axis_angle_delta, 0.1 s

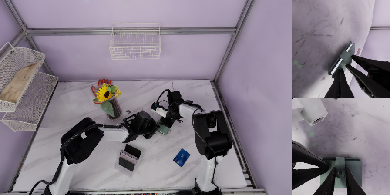R 388 -162 40, 22 40 -89, 86 -50 -1, 20. L 358 -134 31, 43 -65 -62, 38 -49 78, 0. Camera -115 -65 882, 63 -1 -78, -2 -100 0

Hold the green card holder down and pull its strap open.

right position: 0.2 0.6 0.4; rotation: 0.71 -0.39 0.59 1.8; gripper: 1.0
left position: 0.1 0.6 -0.6; rotation: 0.80 0.36 0.48 2.1; gripper: 0.0
